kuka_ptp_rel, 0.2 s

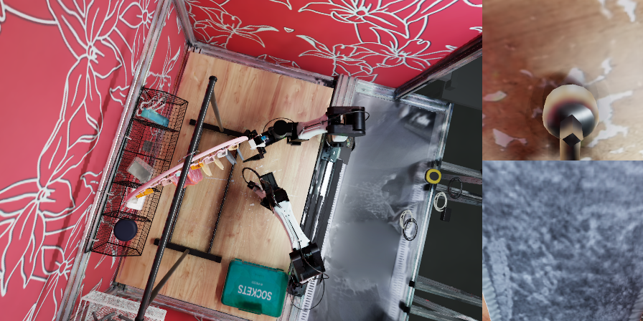R joints 16 96 29 64 -26 -3, 390 -123 163, 75 66 -4, 66 -75 4, 81. L joints -54 113 78 -55 0 -38, 213 22 18, -1 1 -100, -26 -97 -1, 32. Camera 350 20 1314, 3 -9 -100, -96 -27 0

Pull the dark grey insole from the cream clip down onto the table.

R: PTP_REL {A1 -0.01, A2 -0.43, A3 0.06, A4 -0.93, A5 0.09, A6 -0.26}
R: GRIP(71.9)
L: PTP_REL {A1 -0.02, A2 0.01, A3 0.08, A4 -0.04, A5 0.00, A6 -0.02}
L: GRIP(30.9)
